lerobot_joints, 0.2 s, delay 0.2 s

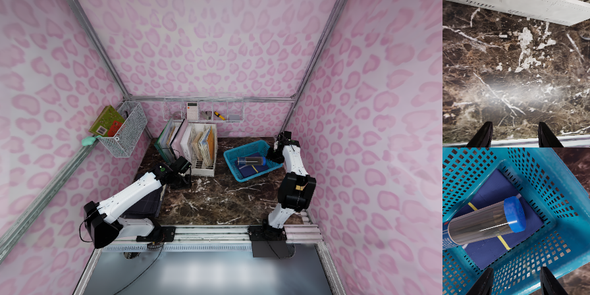R joints -15 99 88 -60 -11 8, 388 -371 165, 35 10 -93, -32 -92 -22, 46. L joints -40 75 68 -67 -3 -44, 211 139 167, 23 -14 -96, 5 -99 15, 45. Camera -120 -58 884, 64 0 -76, -1 -100 -1
{"right_j1.pos": -14.6, "right_j2.pos": 98.8, "right_j3.pos": 87.8, "right_j4.pos": -59.7, "right_j5.pos": -11.1, "right_j6.pos": 8.2, "right_grip.pos": 50, "left_j1.pos": -40.0, "left_j2.pos": 74.7, "left_j3.pos": 67.8, "left_j4.pos": -67.1, "left_j5.pos": -3.3, "left_j6.pos": -43.6, "left_grip.pos": 49}

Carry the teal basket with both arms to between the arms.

{"right_j1.pos": -18.5, "right_j2.pos": 106.7, "right_j3.pos": 95.5, "right_j4.pos": -58.7, "right_j5.pos": -17.8, "right_j6.pos": -6.1, "right_grip.pos": 50, "left_j1.pos": -49.6, "left_j2.pos": 83.6, "left_j3.pos": 75.6, "left_j4.pos": -62.9, "left_j5.pos": -6.7, "left_j6.pos": -57.1, "left_grip.pos": 50}
